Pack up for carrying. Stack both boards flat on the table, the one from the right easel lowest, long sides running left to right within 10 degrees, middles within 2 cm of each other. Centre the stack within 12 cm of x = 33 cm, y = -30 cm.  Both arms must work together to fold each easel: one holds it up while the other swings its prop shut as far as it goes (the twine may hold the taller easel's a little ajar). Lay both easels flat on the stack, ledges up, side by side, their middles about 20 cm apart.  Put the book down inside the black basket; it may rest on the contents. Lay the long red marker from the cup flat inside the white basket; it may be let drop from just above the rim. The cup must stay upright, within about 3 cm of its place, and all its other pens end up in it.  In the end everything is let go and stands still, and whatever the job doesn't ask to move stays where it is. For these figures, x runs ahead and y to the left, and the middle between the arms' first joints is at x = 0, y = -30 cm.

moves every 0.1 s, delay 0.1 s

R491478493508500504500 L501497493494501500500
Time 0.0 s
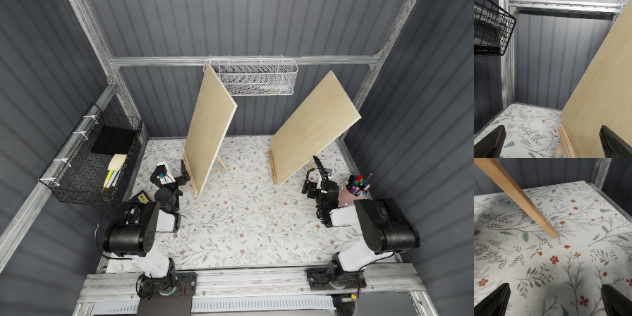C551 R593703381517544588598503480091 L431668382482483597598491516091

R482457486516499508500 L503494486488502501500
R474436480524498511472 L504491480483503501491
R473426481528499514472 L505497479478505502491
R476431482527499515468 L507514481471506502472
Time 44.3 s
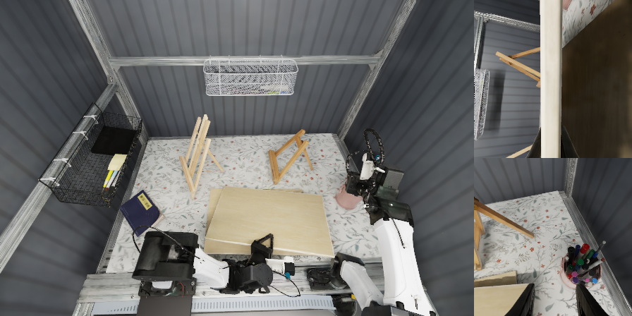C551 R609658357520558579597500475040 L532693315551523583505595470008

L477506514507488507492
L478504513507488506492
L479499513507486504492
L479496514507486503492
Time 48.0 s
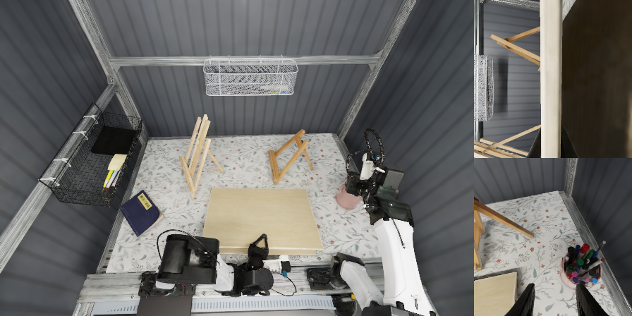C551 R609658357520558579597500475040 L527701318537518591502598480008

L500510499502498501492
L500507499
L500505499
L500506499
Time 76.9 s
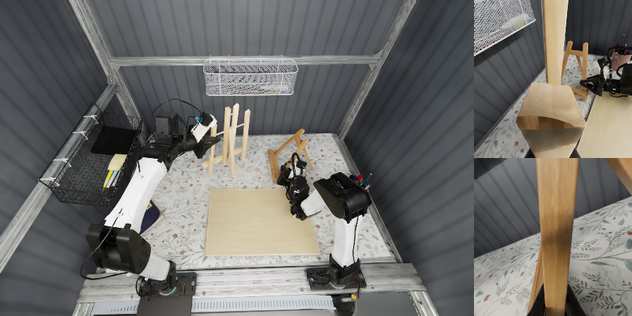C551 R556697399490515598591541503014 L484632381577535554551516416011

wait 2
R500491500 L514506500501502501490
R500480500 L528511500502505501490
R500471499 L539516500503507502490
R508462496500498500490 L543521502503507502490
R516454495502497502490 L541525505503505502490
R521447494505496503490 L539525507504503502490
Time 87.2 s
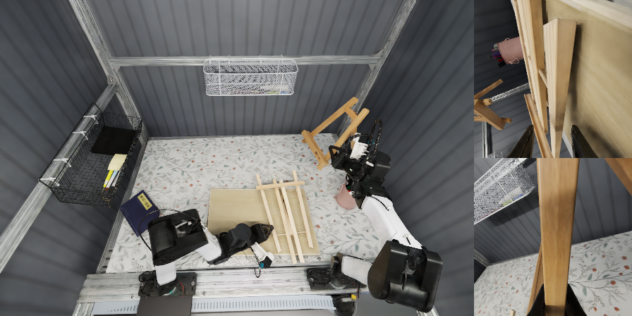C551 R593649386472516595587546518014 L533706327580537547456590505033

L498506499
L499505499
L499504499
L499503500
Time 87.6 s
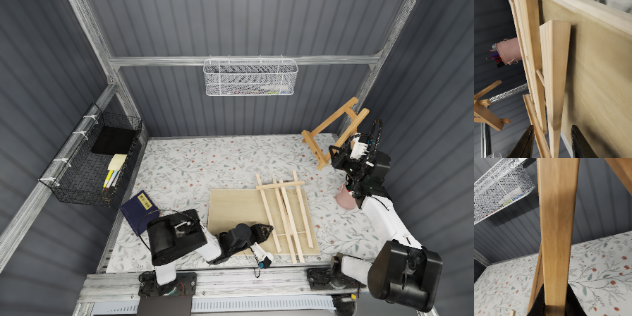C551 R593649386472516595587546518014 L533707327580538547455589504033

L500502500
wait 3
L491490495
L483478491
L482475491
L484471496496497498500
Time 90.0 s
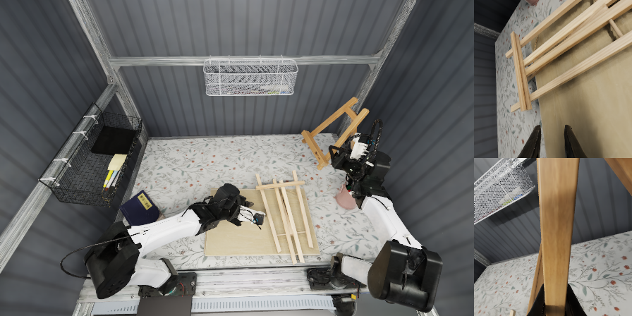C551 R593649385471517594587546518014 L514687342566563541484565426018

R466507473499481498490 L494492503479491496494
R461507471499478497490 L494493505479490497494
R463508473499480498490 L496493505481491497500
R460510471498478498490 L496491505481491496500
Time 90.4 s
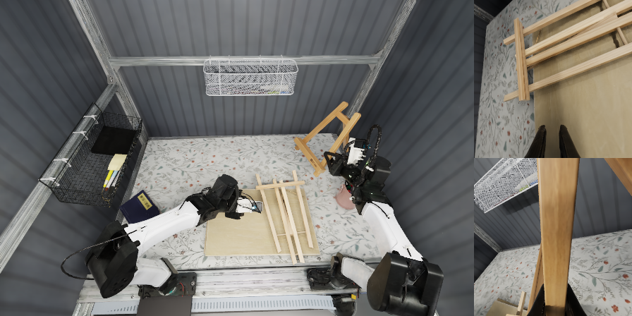C551 R586651378459518590585544530014 L512684344563568537494552415010

R458511469498477498490 L494490505480490496500
R463511472498479498490 L495491505482491497500
R461512469498478499490 L495489506482491496495
R460513467498476499490 L494490505480490496495
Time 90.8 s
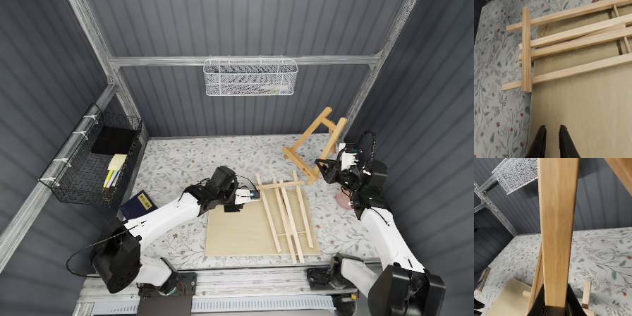C551 R576652371444519581579543544014 L510682347562572532504538408008

R465512470498479499490 L495491504482491497500
R463512468498477499490 L495490504481490496496
R462513466498476499490 L495490504480490496500
R467512469498479500490 L495491504483491496500
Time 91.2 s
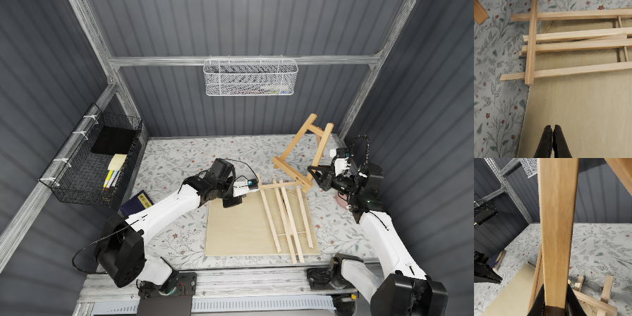C551 R567654364431520570571541558014 L507679350561575527514523404000

R465513466498478500490 L495490505482490496500
R464513464498477500490 L494489504480490496500
R468512468498479501490 L496490504482491496500
R467512466497477501490 L494489504481490496500
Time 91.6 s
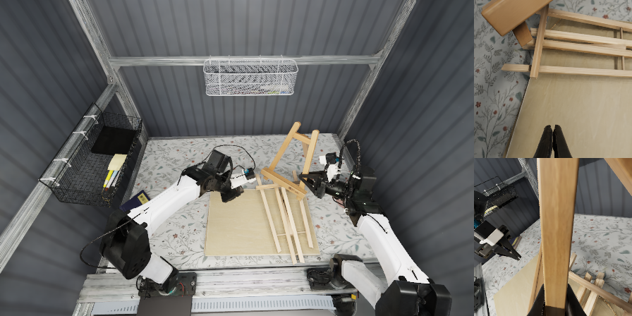C551 R558656357420521556560539570014 L505677354560577522525508404000

R466513464496476501490 L494490502479489496500
R471511468496479501490 L495491502483491496500
R470512466496477501490 L495490503482490496500
R469513464495476501490 L494489502479489496500
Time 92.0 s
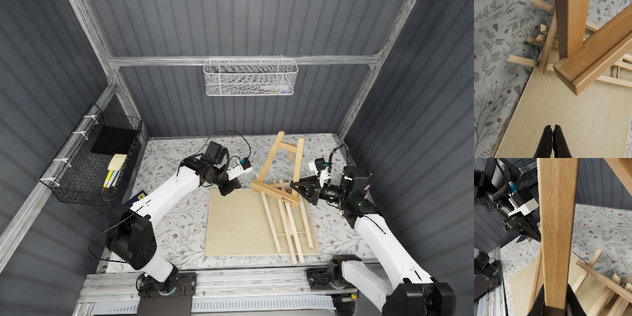C551 R549658349411522541546538580014 L503674357560578517536493407000

R473512469495479501490 L496489503483491496500
R471510466495478501490 L494489503481490496500
R470509464495476501490 L493490502479489495500
R475507469495480501490 L496491502482491496500
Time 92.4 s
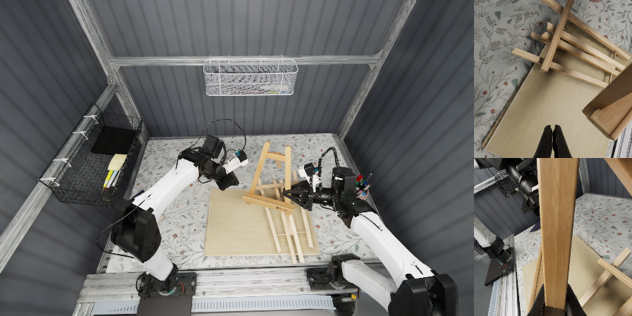C551 R541662342406524524532538587014 L501672359561579512545479413000

R474505468495478501490 L495490502481490495500
R471502467496477501490 L494489501479489495500
R475499471496479502490 L496489501483491495500
R474499470496479502490 L495490502482490496500
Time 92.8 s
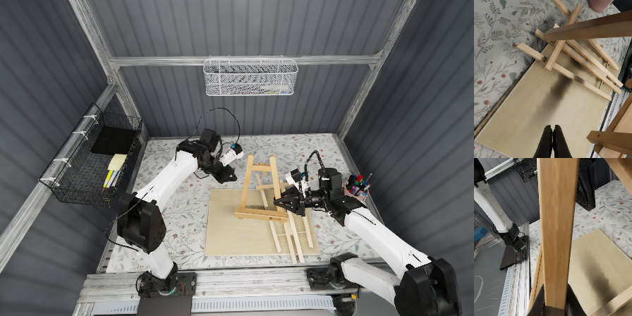C551 R532665335404526506517540590014 L498669363562578507553465423000

R476498473496480502490 L496490500482491496500
R474497473497479502490 L496490502482491496500
R476496477498482502490 L495491501484492496500
R480495481498485502490 L497493498485493496500
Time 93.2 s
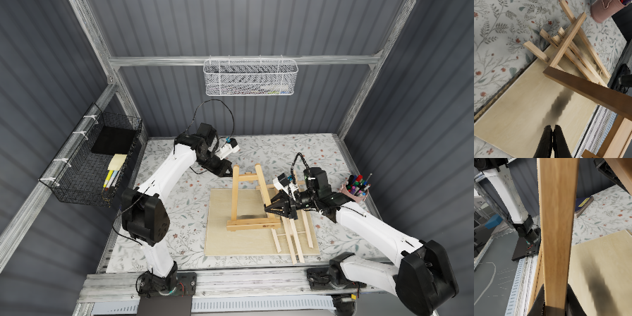C551 R524666330404528491502540592014 L496667365564577503559454433000

R483494483499487502490 L498493497487494496500
R485493487500489502490 L499493497489495496500
R488494489500490502490 L499494498491496497500
R489495490500491502490 L500494498492497497500
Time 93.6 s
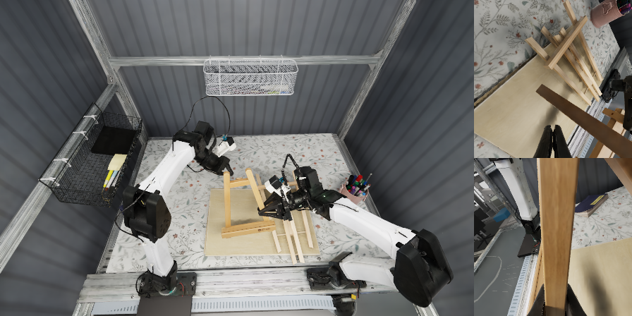C551 R519666327406528482494539592014 L495666366565576500562447442000

R490495490500492502490 L500495499492497497500
R490496490499492501490 L500495499492497497500
R490495491500492501490 L500495500493497497500
R492495493499493501490 L500495499494498497500
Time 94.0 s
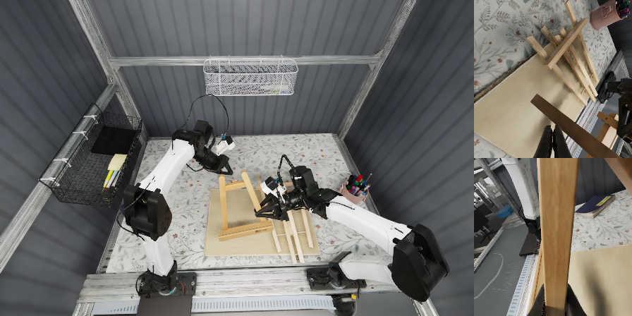C551 R516666325407528478489537592014 L495665366566575499563444446000

R496497492498495501490 L501495498495498498500
R498498492497496500490 L501496498496499498500
R499498492497496500490 L501496498496499498500
R499498492497496501490 L501496498497500498500
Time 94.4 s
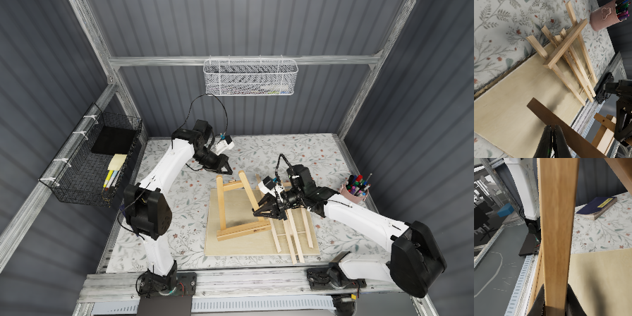C551 R515665326407528477488535593014 L495665366566575498563443448000

R499498492497496501490 L501497499497500498500
R499498492497496501490
R500498493497496501490
R500498494497497501490
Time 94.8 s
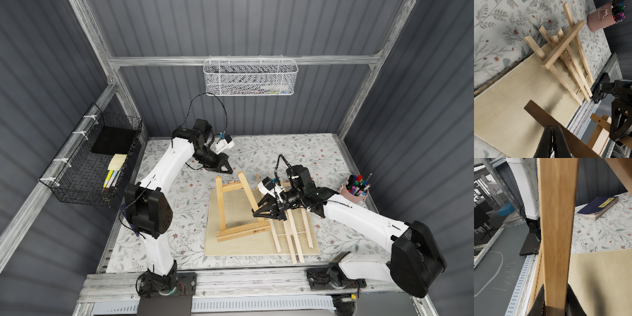C551 R514665325407528476487535593014 L495664366568574497562441449000

R500498496497498501490
R500499497
R501499498
hold
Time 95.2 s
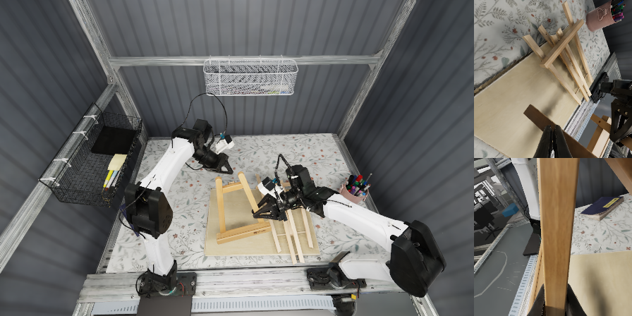C551 R514665324407527474484537592014 L495664366568573496562440449000

hold
hold
hold
hold
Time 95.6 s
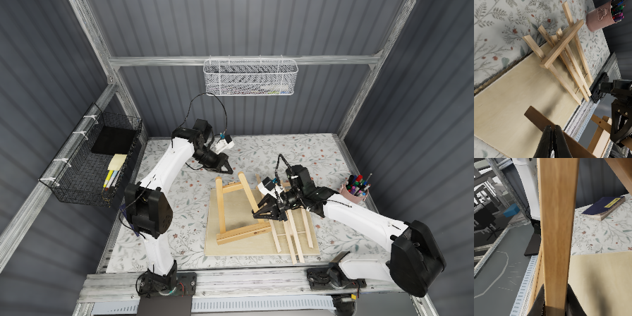C551 R514665324407526473484537591014 L495664366568573496562440449000

hold
L502507493
L505513485
L507519478
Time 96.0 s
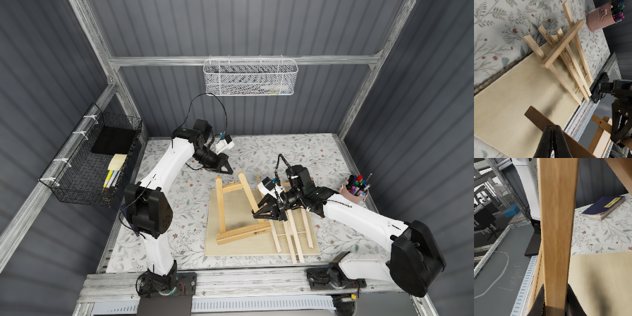C551 R514665324407526473484538591014 L495666365568574496562440450000

L509514475502501500500
R499501500501499499490 L508505476501501498500
R498501501502499499490 L506502477497500496500
R497500501503499500490 L505503476492500496500
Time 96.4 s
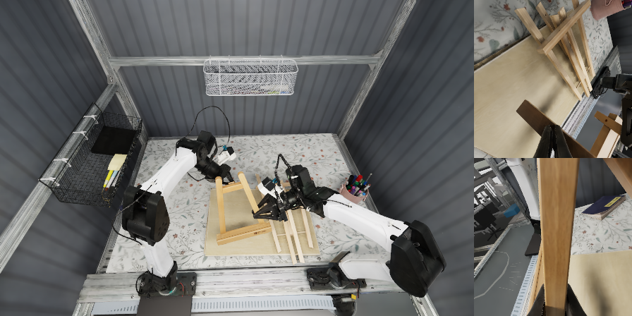C551 R515665323408527473484539591014 L497673358567574491562437453000

R497499502504499500490 L507504474488501495500
R497499502504499500490 L508503471486502495500
R497499502505499501490 L509503468484503494500
R497499503505499501490 L508504465481503495500
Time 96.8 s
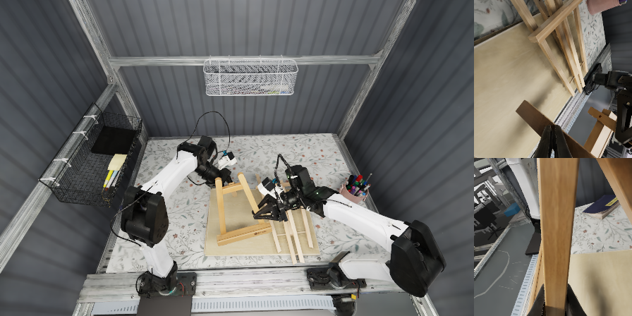C551 R515665323408527472484538591014 L498675353570569484560430460000

R498500503504500500490 L508505464480503496500
R498500503504500500490 L508505463479503496500
R499500502503500500490 L508506462478503496500
L507504462477503496500
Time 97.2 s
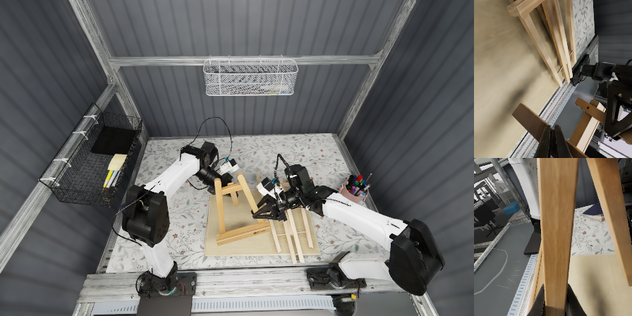C551 R514665323408527472482535592014 L500675345573562472555422470000

R500502501502501500490 L506502462477503496500
L506500462477503496500
L506498461477503496500
L504498470483503497500
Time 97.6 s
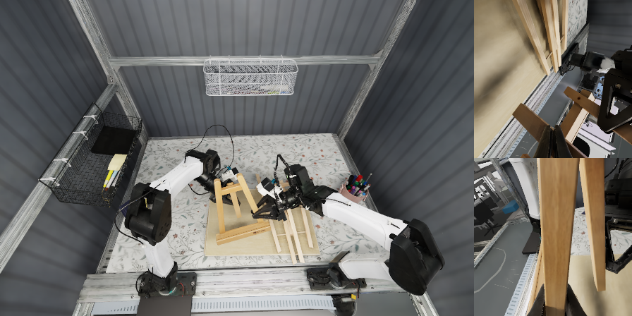C551 R514665324408528473482533593014 L502676337575553460551416485000

L504497472484503497500
R501500499501500500490 L503496473485502497500
L503497472484502498500
L502498476487502499500
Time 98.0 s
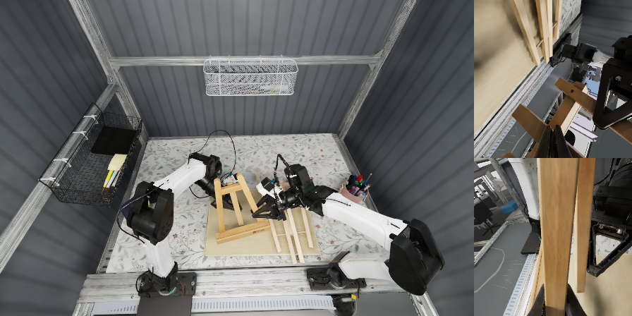C551 R514665324408528473483532593014 L504676331576545453548413495000

L501497480489502499500
R501501499501500500490 L501497480489502499500
L500497479489502499500
R501502499 L501498478488503499500
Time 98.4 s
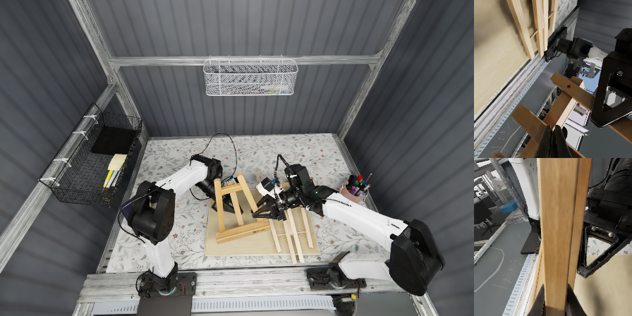C551 R514665324408528473482531593014 L504675328576540449547412501000

L500497479488503499500
L500497481489502499500
L499498483491502499500
L499498485493501500500
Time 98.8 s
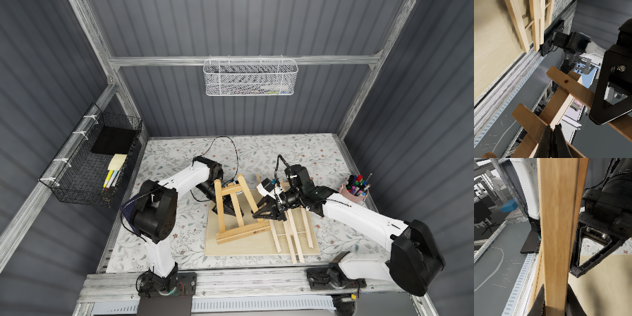C551 R514665324408528473483531593014 L505674325576536446545411506000

L499499487494501500500
L499499488495501501500
L499499488495501501500
L499499488495502501500
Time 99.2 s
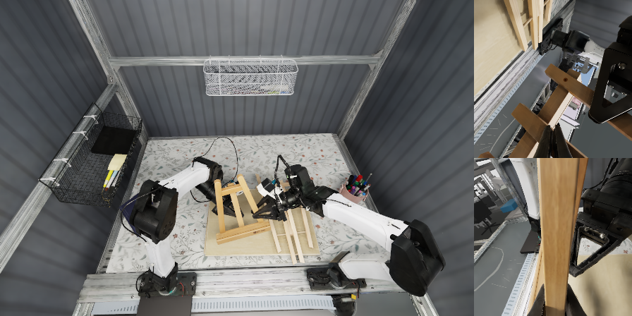C551 R514665324408528473483531593014 L505674325576534445545411507000

L499498490496501501500
L499497493497501501500
L499498494
R500500503 L499497495
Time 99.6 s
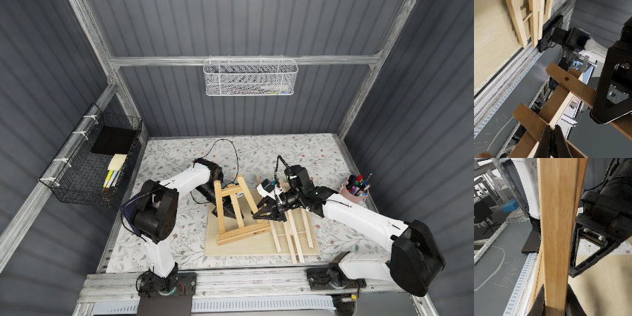C551 R514665323408528472482531593014 L505674323576533444545411509000

R500500503 L499498496
R500500503 L499498497
R500500503 L500499498
R500500503 L500499498
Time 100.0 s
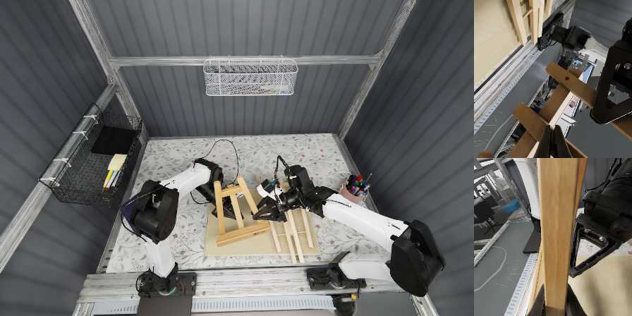C551 R514665322408527471481532593014 L505674322576532443546412510000

R500501503
R499501503
R499500503
R499500503
R499500503
R500500503 L498501511508499501500
R500500503 L496503522516498503500
R500500503 L494505533524498505500
R500500502 L492506543529497506500
R501514496496503502490 L487510542525494509500
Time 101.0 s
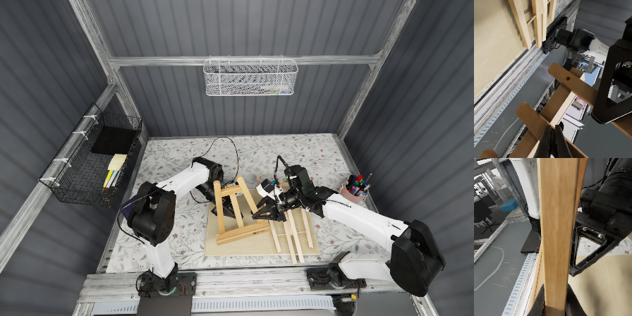C551 R514665324408529474483530594014 L504674324574540446548412501000

R502527488490505503490 L482515540520490512500
R503530483488505504490 L482516535515489513500
R502524485488505506490 L478519532512487516500
R498515487490505508490 L474522531509484519500
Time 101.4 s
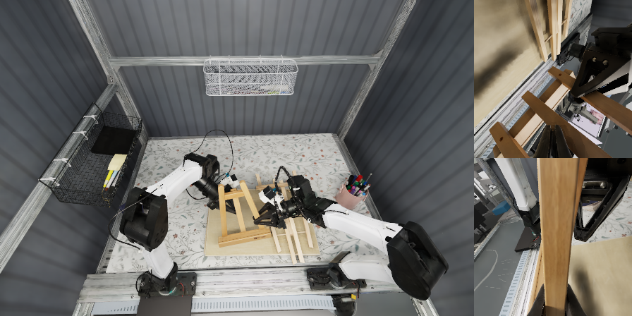C551 R516676322406528480492537592014 L500675330572555457557418492000

R499514489491505508490 L469522530509482521500
R499515490491505506490 L467522531509480522500
R498511492493503506490 L467522532510479522500
R497509491496502505490 L466523534509478522500
